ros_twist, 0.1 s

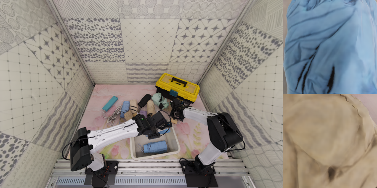R 354 -248 19, 36 -24 -90, -49 -87 4, 59. L 183 -35 148, 23 -35 -91, -97 -19 -17, 53. Camera -44 59 800, 63 0 -77, 0 -100 1

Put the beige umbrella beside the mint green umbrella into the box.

right_twist: {linear: {x: -0.035, y: -0.003, z: 0.090}, angular: {x: -0.05, y: 0.19, z: 0.20}}
right_gripper: {position: 0.019}
left_twist: {linear: {x: -0.007, y: 0.034, z: -0.256}, angular: {x: 0.15, y: 0.07, z: 0.02}}
left_gripper: {position: 0.012}
